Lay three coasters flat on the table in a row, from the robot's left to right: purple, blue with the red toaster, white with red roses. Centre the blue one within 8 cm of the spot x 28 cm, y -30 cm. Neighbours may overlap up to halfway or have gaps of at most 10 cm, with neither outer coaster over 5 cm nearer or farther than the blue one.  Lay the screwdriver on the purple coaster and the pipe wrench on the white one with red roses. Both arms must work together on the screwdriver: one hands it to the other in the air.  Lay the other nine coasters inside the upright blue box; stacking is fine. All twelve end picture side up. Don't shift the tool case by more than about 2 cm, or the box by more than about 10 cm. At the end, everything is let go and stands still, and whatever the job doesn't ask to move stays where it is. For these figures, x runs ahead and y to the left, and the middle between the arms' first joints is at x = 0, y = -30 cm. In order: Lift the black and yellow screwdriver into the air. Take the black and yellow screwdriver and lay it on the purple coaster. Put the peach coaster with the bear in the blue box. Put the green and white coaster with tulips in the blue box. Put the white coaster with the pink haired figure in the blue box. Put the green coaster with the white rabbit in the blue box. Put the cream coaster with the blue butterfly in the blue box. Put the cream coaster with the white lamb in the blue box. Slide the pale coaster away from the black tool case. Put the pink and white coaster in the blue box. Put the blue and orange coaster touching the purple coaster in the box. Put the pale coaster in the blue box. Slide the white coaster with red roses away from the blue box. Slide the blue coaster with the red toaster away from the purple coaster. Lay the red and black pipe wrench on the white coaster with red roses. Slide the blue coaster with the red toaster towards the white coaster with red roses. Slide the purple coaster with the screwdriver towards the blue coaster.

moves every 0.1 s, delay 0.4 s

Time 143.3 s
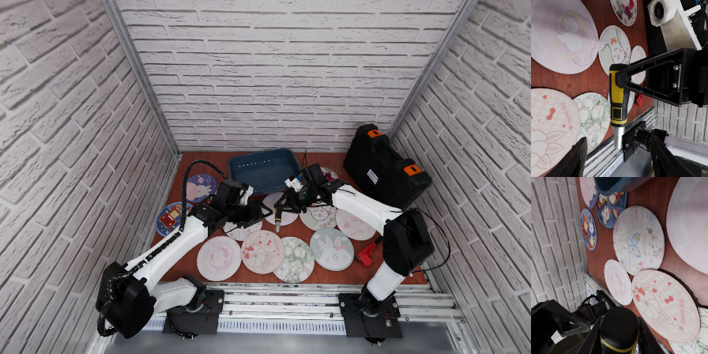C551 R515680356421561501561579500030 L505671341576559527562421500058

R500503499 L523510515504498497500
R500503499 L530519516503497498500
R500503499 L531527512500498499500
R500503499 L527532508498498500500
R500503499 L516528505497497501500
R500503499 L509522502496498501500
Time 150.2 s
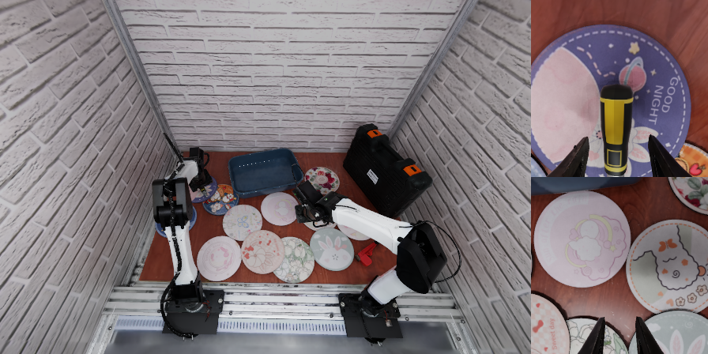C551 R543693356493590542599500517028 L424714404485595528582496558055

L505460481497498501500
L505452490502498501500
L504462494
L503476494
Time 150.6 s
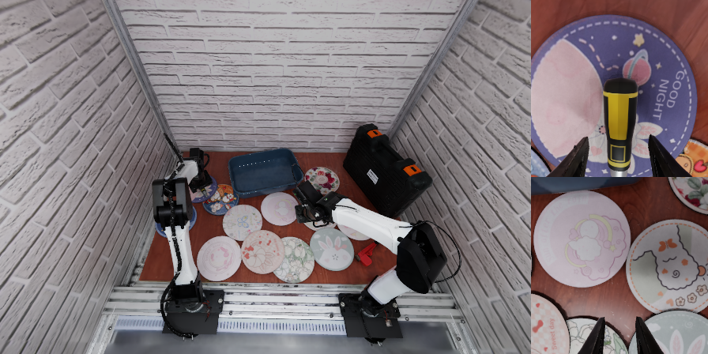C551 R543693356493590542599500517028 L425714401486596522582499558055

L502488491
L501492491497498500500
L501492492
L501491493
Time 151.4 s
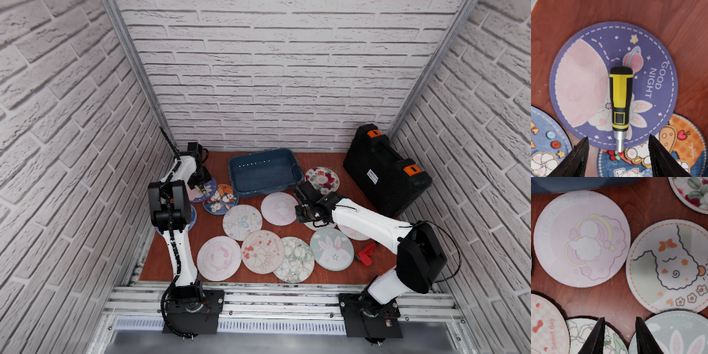C551 R543693356493590542599500517028 L426704399485596524582498558055

L499496501
hold
hold
hold
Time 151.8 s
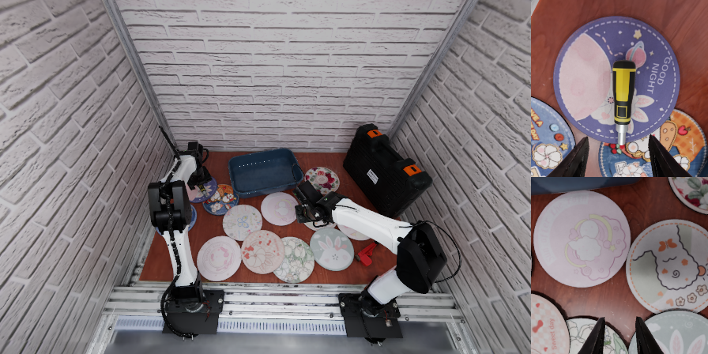C551 R543693356493590542599500517028 L426703398485596523581499559055

hold
L506501514506509501460
L513500527512517502460
L527503538517532503463
L539508544520543504484
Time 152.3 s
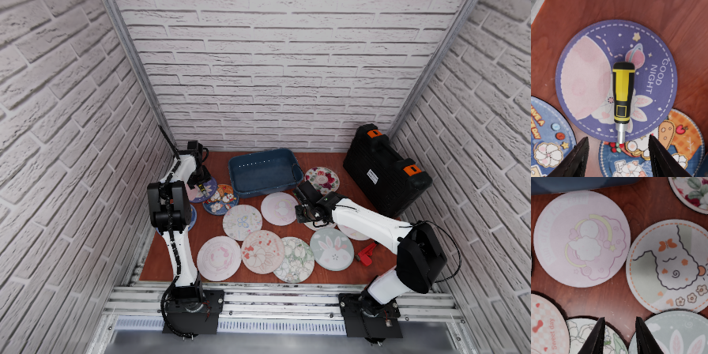C551 R543693356493590542599500517028 L426702398485596523581499559055

L546512544521549505500
L547513544521552506500
L540517538519546506500
L534524533516540506500
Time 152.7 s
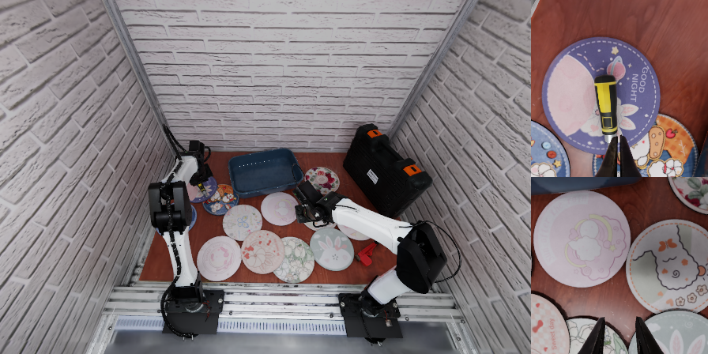C551 R543693356493590542599500517028 L431702405489592537592495540000

L522535519508527504500
L513545508501516503500
L508544500498509501500
L506539498497506500500
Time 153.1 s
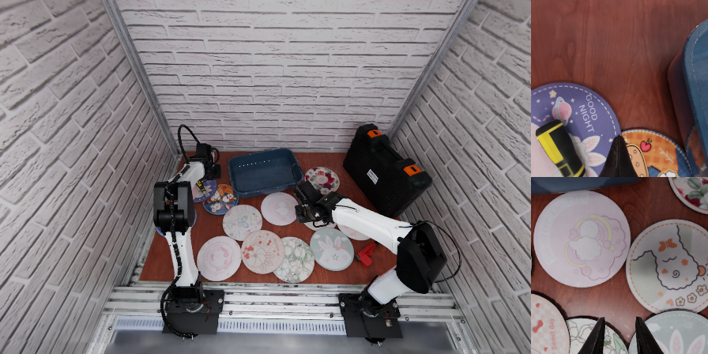C551 R543693356493590542599500517028 L442703416503583556600498497000

L506535498498505499500
L506533498498504499500
L506533497497504499500
L506533497497504498500
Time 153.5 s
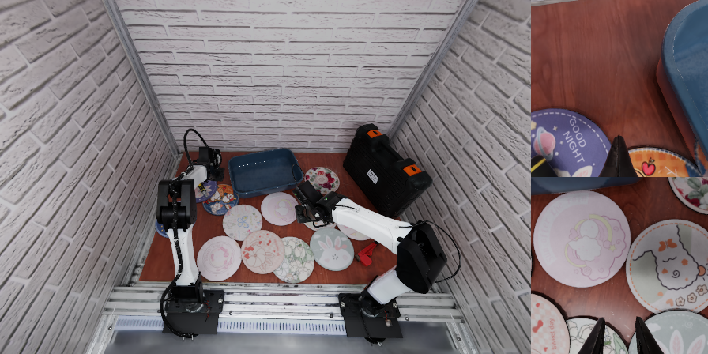C551 R543693356493590542599500517028 L444710418506582557599501487000

L506534496497504498500
L506536495496503498500
L506534494496503498500
L506531494496503498500
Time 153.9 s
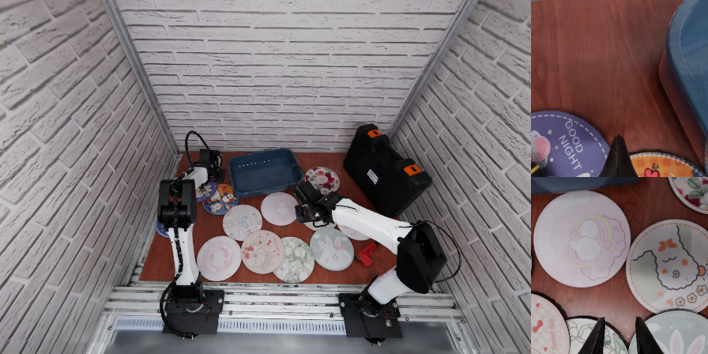C551 R543693356493590542599500517028 L444712419506582557599502486000

L506527495497503498500
L506525495497503498500
L506526495497503498500
L506526494496503498500
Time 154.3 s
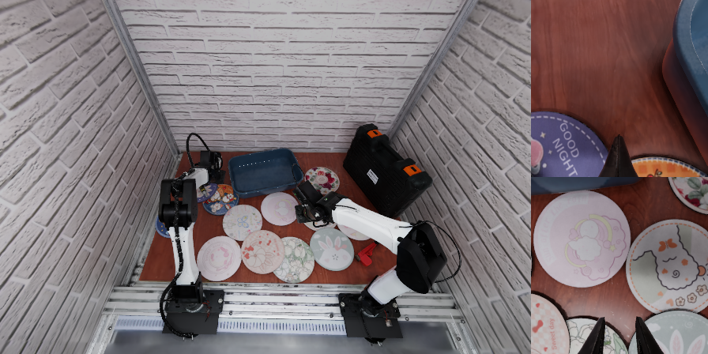C551 R543693356493590542599500517028 L444715418507582557599502486000

L505523495496503499500
L504514497498503499500
L503505499
L502505498
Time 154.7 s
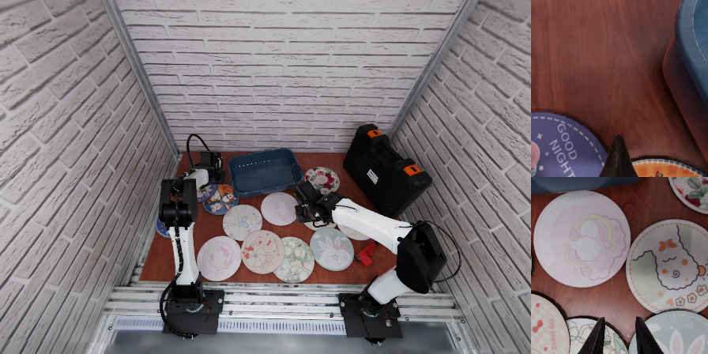C551 R543693356493590542599500517028 L444718418507582556599501485000

L501505497
L500505497
L500504496
L500504496
